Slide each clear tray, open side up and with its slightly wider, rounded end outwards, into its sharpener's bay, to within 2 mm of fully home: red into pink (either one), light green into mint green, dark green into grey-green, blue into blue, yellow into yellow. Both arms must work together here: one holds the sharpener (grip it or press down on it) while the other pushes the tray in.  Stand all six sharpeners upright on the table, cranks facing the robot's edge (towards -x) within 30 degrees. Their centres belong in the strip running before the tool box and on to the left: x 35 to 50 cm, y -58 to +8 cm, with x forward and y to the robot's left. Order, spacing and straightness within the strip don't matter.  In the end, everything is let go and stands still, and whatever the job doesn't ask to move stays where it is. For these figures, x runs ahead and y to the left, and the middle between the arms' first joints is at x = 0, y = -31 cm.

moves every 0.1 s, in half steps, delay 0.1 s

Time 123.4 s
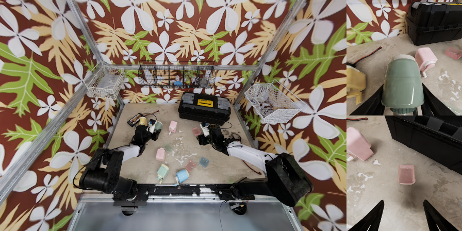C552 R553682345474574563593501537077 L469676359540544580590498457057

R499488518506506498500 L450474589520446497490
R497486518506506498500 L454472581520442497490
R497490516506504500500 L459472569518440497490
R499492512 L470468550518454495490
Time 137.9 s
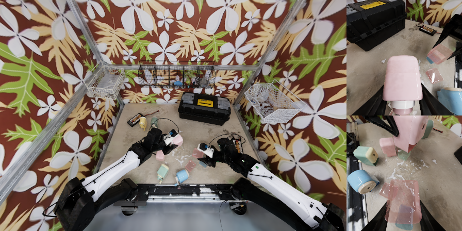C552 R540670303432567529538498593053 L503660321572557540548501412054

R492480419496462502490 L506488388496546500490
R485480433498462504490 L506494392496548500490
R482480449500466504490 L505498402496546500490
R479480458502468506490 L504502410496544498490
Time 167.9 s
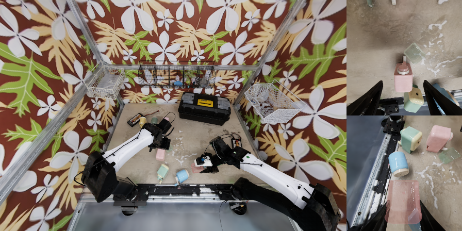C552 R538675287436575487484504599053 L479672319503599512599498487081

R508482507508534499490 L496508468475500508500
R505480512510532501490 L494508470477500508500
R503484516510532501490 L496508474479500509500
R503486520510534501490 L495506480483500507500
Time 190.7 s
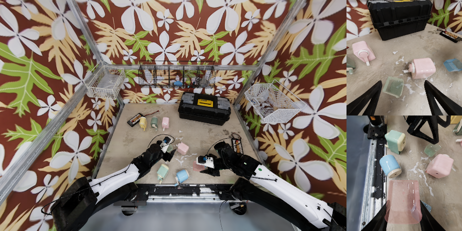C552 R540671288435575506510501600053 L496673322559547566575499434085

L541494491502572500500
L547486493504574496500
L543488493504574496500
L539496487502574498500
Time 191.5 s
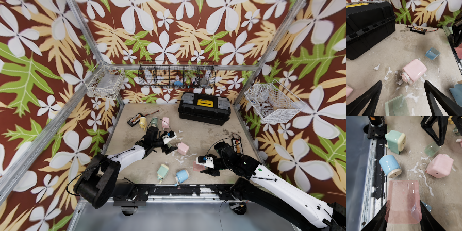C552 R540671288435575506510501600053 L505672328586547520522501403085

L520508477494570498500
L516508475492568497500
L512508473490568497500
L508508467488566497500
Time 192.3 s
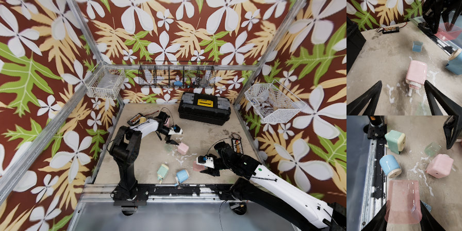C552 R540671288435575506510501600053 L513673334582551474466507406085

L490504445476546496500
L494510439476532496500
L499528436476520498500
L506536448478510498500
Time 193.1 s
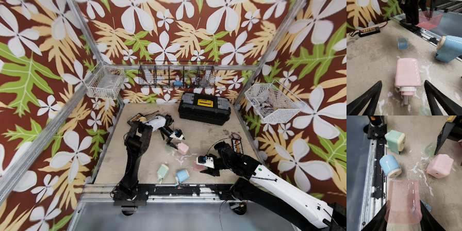C552 R540671288435575506510501600053 L514681328572550453442506418085

L508526476480498499500
L506526474478498500500
L504524474478496500500
L502520476478496500500
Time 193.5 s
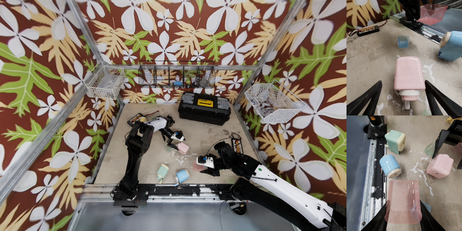C552 R540671288435575506510501600053 L516685327572551453442508419085

L502518474478496500500
L502518476478498500500
L502516474478498500500
L500512474476498500500
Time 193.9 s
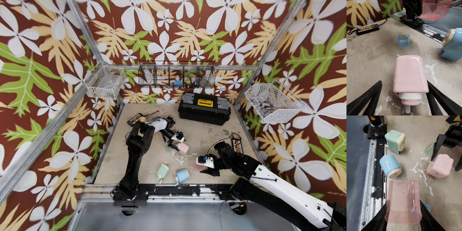C552 R540671288435575506510501600053 L516687327573551454442508419085

L498508476476498500500
L496506476476498500500
L496506476476498500500
L496502476478498500500
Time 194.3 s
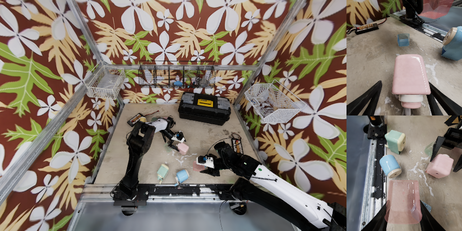C552 R540671288435575506510501600053 L517688327573550453442507419085

L496500478480498501500
L495498482484498501500
L497498488488498501500
L496500494494498502500
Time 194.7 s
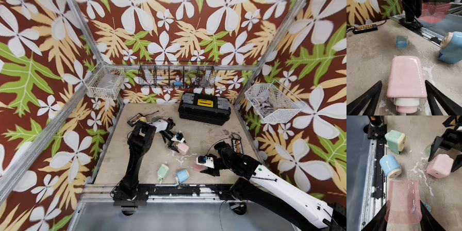C552 R540671288435575506510501600053 L516688325573547450443501418085

hold
hold
hold
hold
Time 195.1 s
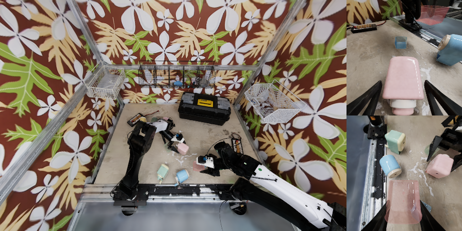C552 R540671288435575506510501600053 L516689324573546449444499417085

hold
L500488502
L500476502
L500446502
L500416504
L502402506506486498500
L499398508508474497500
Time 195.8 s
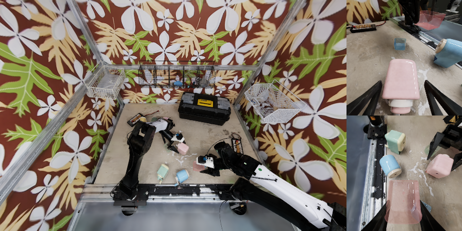C552 R540671288435575506510501600053 L516685323573546449444495417085

L496424504506462496500
L497454512506454496500
L497476520508448497500
L496480532512444495500
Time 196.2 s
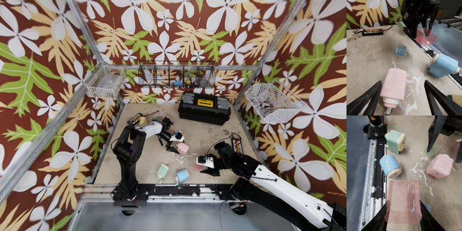C552 R540671288435575506510501600053 L514676318579546460458493409085

L495476540516442495500
L493472546520440495500
L491472547520438495500
L489470549522438498500
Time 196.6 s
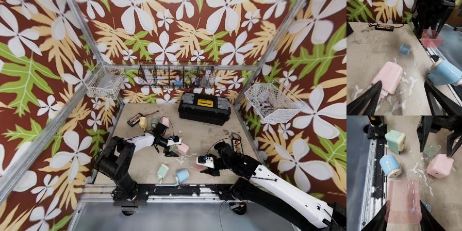C552 R540671288435575506510501600053 L510677315586547480483489402085

L487468549522436498500
L485464549522436498500
L483464547522436496500
L483462543522436496500
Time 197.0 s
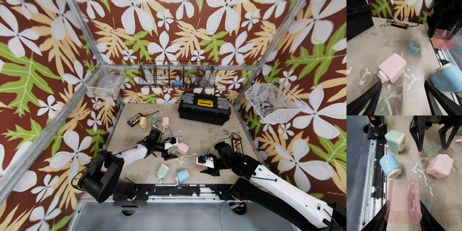C552 R540671288435575506510501600053 L506677315587550504511490401085

L481462541522436496500
L477460542522434496500
L477460544520434495500
L477460544520436495500
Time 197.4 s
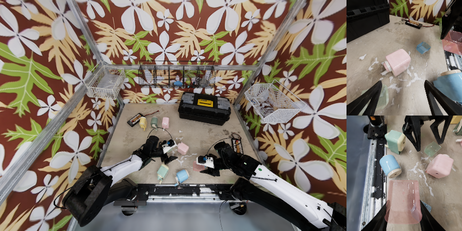C552 R540671288435575506510501600053 L502678314581552527535493407085

L479460543521446493500
L477460542521444493500
L477458540521442493500
L483456539521450493500
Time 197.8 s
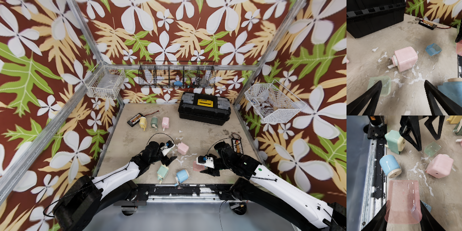C552 R540671288435575506510501600053 L500678314572554544555495416085

L481456541519446491500
L477460538519440493500
L478462533517444493500
L478460535517446491500
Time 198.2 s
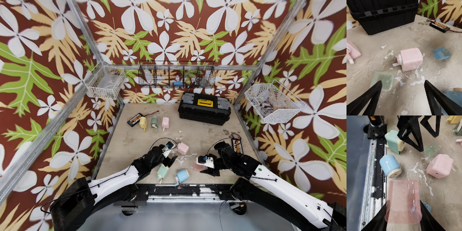C552 R540671288435575506510501600053 L499677313561554559570499429085

L477460538517456491500
L484460535517468491500
L488460533517478491500
L494460528515484491500
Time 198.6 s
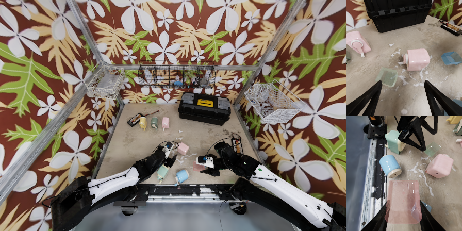C552 R540671288435575506510501600053 L497677315552554566579500438085

L496460524515488491500
L498460524515488489500
L500460522515490489500
L503464518513492491500
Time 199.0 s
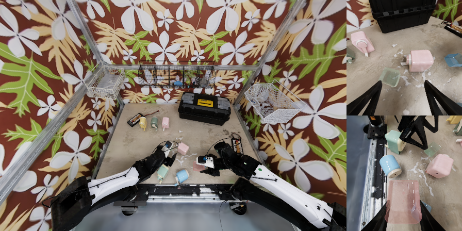C552 R540671288435575506510501600053 L496676317549551570581501442085

L505472512509496493500
L506482506506498494500
L506488502
L506492500
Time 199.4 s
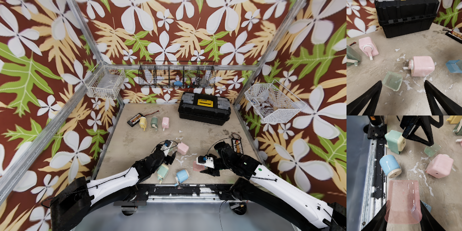C552 R540671288435575506510501600053 L496673318549547573583501444085

L504498498
hold
hold
hold
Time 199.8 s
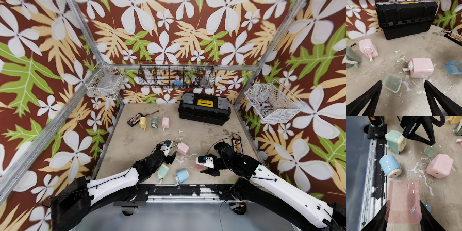C552 R540671288435575506510501600053 L496672318550546574583501444085

hold
L502502500498510502500
L504502500498516502500
L508500499498532502500
L512502497500546502500
L522502496500558502500
L533500490502566502500
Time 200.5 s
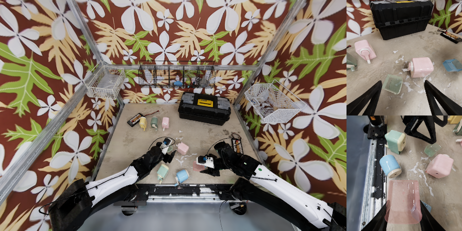C552 R540671288435575506510501600053 L495672320557547568577499436085

L543500487502570500500
L545500483502572500500
L547500483502572498500
L545498483502572498500
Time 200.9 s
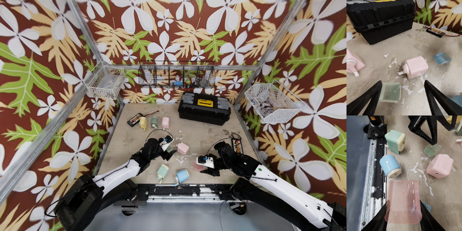C552 R540671288435575506510501600053 L499672322572548550557499418085

L541502481502570498500
L536506476500570500500
L532510474498570500500
L530512474496568500500
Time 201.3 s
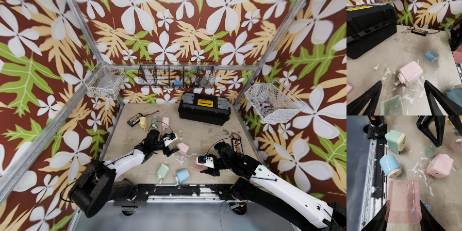C552 R540671288435575506510501600053 L506670325584546528531501405085

L526516472494568500500
L522518469492566501500
L518518469490566501500
L514518467488566501500
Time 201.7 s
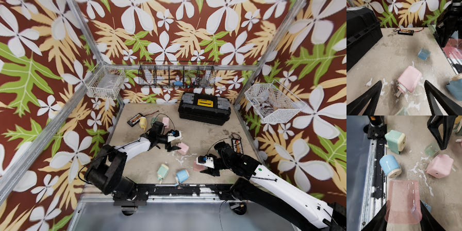C552 R540671288435575506510501600053 L513669327588547501499505400085

L511518463486566499500
L505520458484564499500
L499518454482562501500
L496514450480562501500
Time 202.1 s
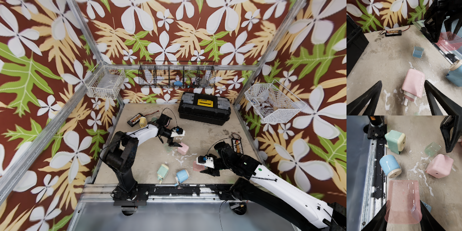C552 R540671288435575506510501600053 L517670330585549480473507404085

L490510447478558500500
L486508441476556500500
L482520437472542500500
L482528441472528500500
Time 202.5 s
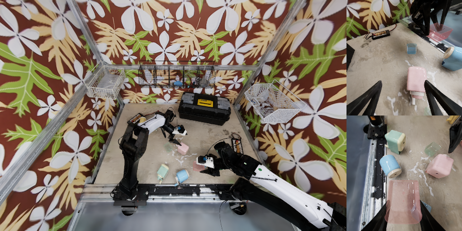C552 R540671288435575506510501600053 L519672331576552460449509415085

L482544445472516500500
L487548459476508498500
L490552465478504498500
L490546467478502500500
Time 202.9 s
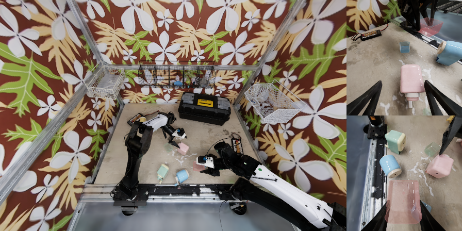C552 R540671288435575506510501600053 L517678328571551452441507420085

L492540471478500500500
L494536474478500500500
L494536472478500500500
L492536471478500500500
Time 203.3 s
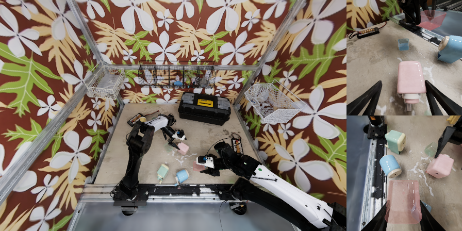C552 R540671288435575506510501600053 L517682328571551451440507420085

L492532469478500500500
L492526469478500500500
L492526469478500500500
L492528469478500500500
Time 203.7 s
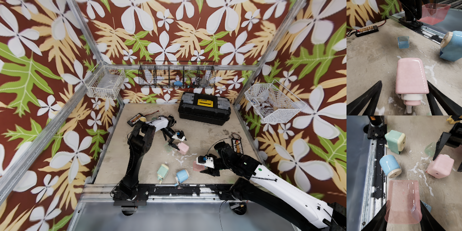C552 R540671288435575506510501600053 L517685328571551451440507420085

L492526469478500500500
L490520469478500500500
L490516469478500500500
L490512467478498500500
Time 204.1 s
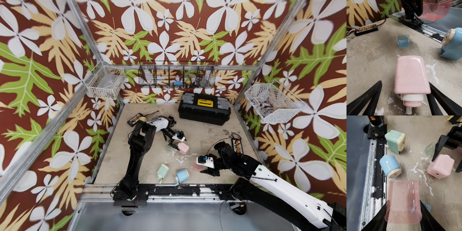C552 R540671288435575506510501600053 L517687328571551451440507420085

L490512467476498500500
L490512469476498502500
L494506475480498501500
L495502480484500501500
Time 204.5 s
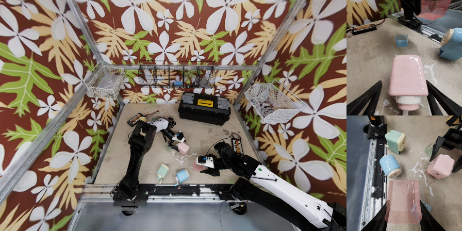C552 R540671288435575506510501600053 L517689326571549450440504420085

L495498486488500499500
L498496494494500500500
hold
hold
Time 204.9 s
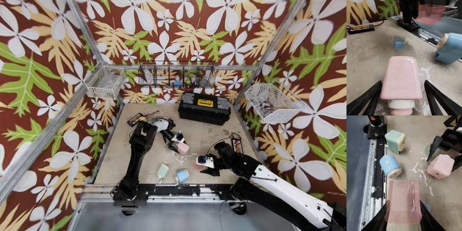C552 R540671288435575506510501600053 L516689323571546447440499420085

hold
hold
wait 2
L500500502502500500460
L500500502502500500460
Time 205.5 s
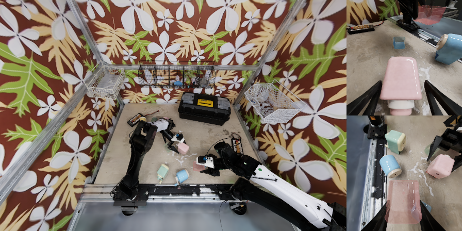C552 R540671288435575506510501600053 L516689323571545446440499420076

L500500502502500500460
L500500502502500500460
L500500502502500500460
L500500502502500500460
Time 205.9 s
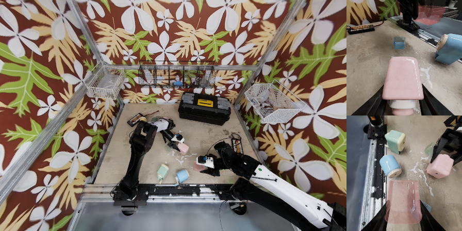C552 R540671288435575506510501600053 L516689323571545446440499420054

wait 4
L500486502
L500474502
R500494500 L498444496502498500490
R500486500 L497416492502494500490
R500482500 L497402488502494500490
R500472500 L490398469498486500490
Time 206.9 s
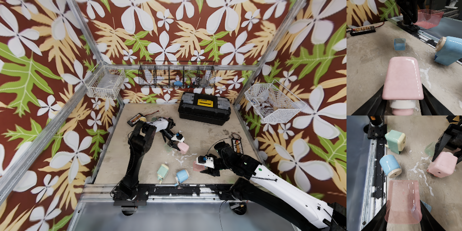C552 R540671288435575506510501600053 L516684324572546448441501419054

R498468500 L485408453494480502490
R498466498 L482414441492474501490
R500474498 L493430463496478498490
R500488498 L496434466498474496490
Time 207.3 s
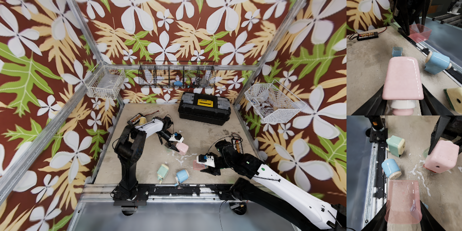C552 R539666288434575506509500600053 L513671316575548454448499414054

R498498498 L497440458498470496490
R496500498 L490436441496464496490
R496498500 L499440464500472494490
R494502504 L500440470502470494490
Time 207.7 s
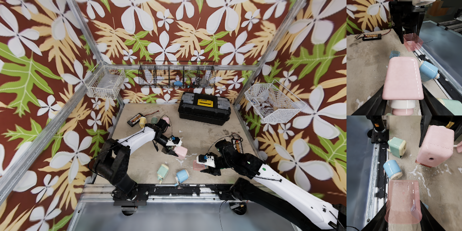C552 R539665287434575505508500600053 L510663307580547464461498408054

R490506505 L498450468500468496490
R485510507 L490450449500464498490
R477520510 L490454447502462496490
R475530510 L493468459504462496490
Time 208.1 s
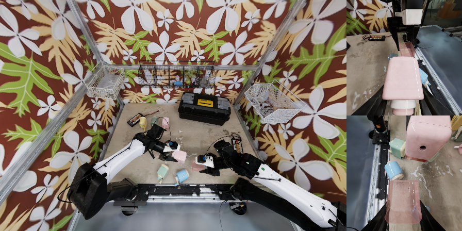C552 R536666287433574504507501600053 L507655296585547478476498403054

R477532510 L494488474500466498490
R483522513504506498490 L500504494500474498490
R487512515506506500490 L505512510502480496490
R491508513506504500490 L509514515504486494490
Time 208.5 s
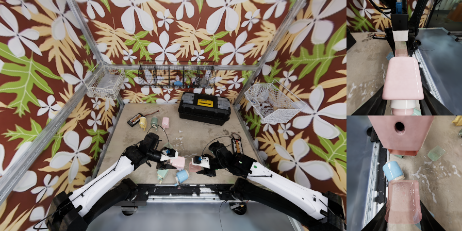C552 R533670287435576503507502600053 L505656290587548487487496401054

R493510512 L509508513509490493490
R495512510 L511498513513494491490
R498512506 L511490513515496491490
R500510506 L511490513513498491490
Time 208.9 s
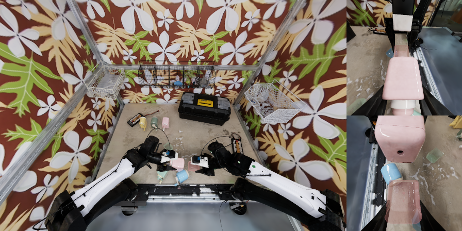C552 R532670288434575504507501600053 L504661290586549489492493401054

R502510506 L509494513513498491490
R502510506 L509498511511498491490
R502510504 L509494511511498491490
R502508504 L511488513511498491490
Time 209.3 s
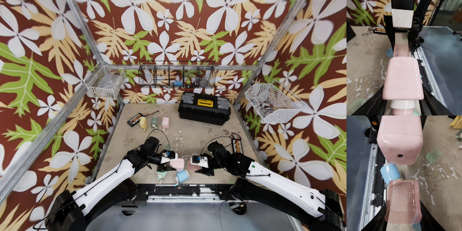C552 R532671288434575505508501600053 L504663290586549490492494401054

R502504502 L511482513513498491490
L509484513511498493490
L509486511511500493490
L509484511511500493490
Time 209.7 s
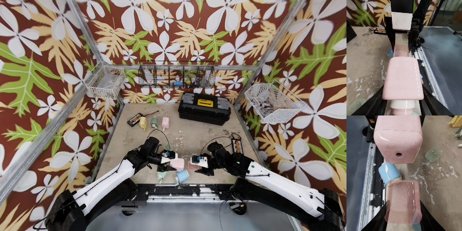C552 R532672288435576506509500600053 L504663290587549491492495400054

L507486509509500493490
L506490506506500494490
L504492504
L502496502
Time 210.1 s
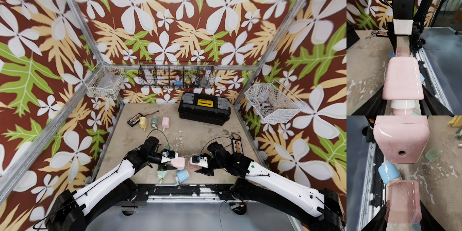C552 R532672288435576506509500600053 L505662291588547492492498400054

hold
hold
hold
hold
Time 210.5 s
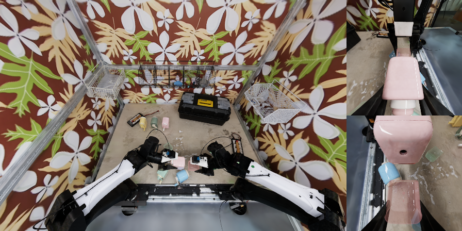C552 R532672288435576506509500600053 L506661291588546493492499400054

R486502501501500508490
R472504502505500514490
R466500504505500512490
R463488507503500510490
R463482513504502506490
